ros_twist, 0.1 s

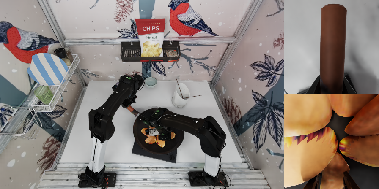R 218 -100 86, 6 -36 -93, 99 -10 11, 38. L 390 162 182, 19 29 -94, 80 -60 -2, 31. Camera -119 51 884, 64 0 -77, -1 -100 -1

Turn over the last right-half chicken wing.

right_twist: {linear: {x: 0.000, y: -0.004, z: 0.003}, angular: {x: -0.02, y: 0.01, z: -0.01}}
right_gripper: {position: 0.025}
left_twist: {linear: {x: 0.000, y: 0.000, z: 0.000}, angular: {x: 0.00, y: 0.00, z: 0.00}}
left_gripper: {position: 0.025}
